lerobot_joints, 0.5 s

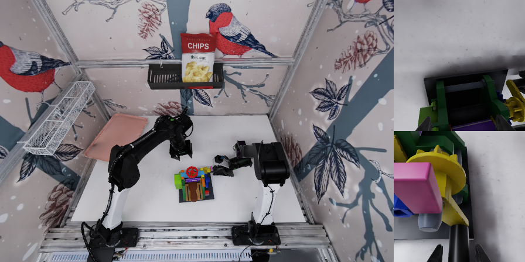R joints 2 116 60 -38 -57 -95, 300 -152 33, -7 84 -53, 100 8 -1, 27. L joints -37 127 120 -79 14 -41, 333 5 128, -9 -22 -97, 8 -97 21, 60. Camera -127 -58 881, 64 0 -77, -1 -100 -1
{"right_j1.pos": 1.8, "right_j2.pos": 115.6, "right_j3.pos": 59.5, "right_j4.pos": -38.3, "right_j5.pos": -56.7, "right_j6.pos": -94.9, "right_grip.pos": 28, "left_j1.pos": -36.8, "left_j2.pos": 127.4, "left_j3.pos": 120.3, "left_j4.pos": -78.8, "left_j5.pos": 13.5, "left_j6.pos": -41.4, "left_grip.pos": 62}

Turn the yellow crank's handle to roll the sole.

{"right_j1.pos": 1.9, "right_j2.pos": 115.0, "right_j3.pos": 59.4, "right_j4.pos": -38.1, "right_j5.pos": -56.5, "right_j6.pos": -94.7, "right_grip.pos": 18, "left_j1.pos": -36.8, "left_j2.pos": 127.4, "left_j3.pos": 120.3, "left_j4.pos": -78.9, "left_j5.pos": 13.5, "left_j6.pos": -41.4, "left_grip.pos": 62}
